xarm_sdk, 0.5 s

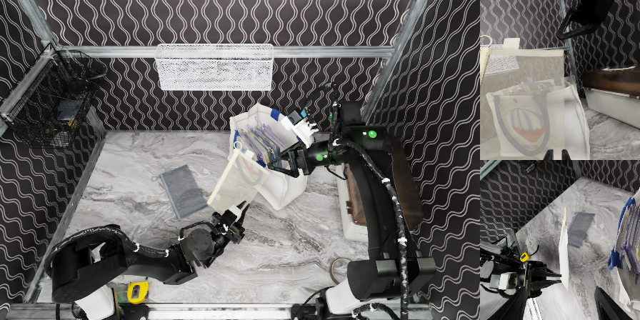R 300 -154 354, 24 82 -52, 76 -49 -43, 69. L 254 -70 199, 79 -61 6, -59 -79 -19, 10. Camera -129 -55 885, 63 0 -78, 0 -100 0
right.set_servo_cartesian([300.3, -154.4, 353.7, -140.5, -47.7, 25.9])
right.set_gripper_position(630)
left.set_servo_cartesian([254.5, -70.3, 199.1, -73.4, -78.7, -143.9])
left.set_gripper_position(88)

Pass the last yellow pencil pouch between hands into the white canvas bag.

right.set_servo_cartesian([300.3, -154.4, 353.7, -140.4, -47.6, 25.8])
right.set_gripper_position(639)
left.set_servo_cartesian([254.2, -70.7, 204.1, -70.7, -78.6, -146.6])
left.set_gripper_position(0)
